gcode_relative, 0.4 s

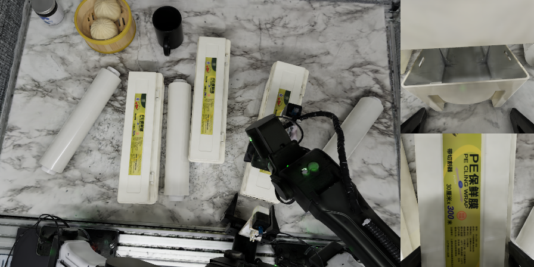R 257 -164 115, 35 -7 -93, -21 -98 -1, 83. L 126 -141 14, 90 -22 -36, -26 -97 -4, 93. Camera 143 -1 780, 21 2 -98, 7 -100 0

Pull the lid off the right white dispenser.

T1 G91 G1 X0.0 Y0.1 Z-0.4 A0.2 B0.0 C0.3 S69.4
T2 G91 G1 X-10.8 Y1.3 Z3.7 A0.0 B0.1 C-1.7 S93.0
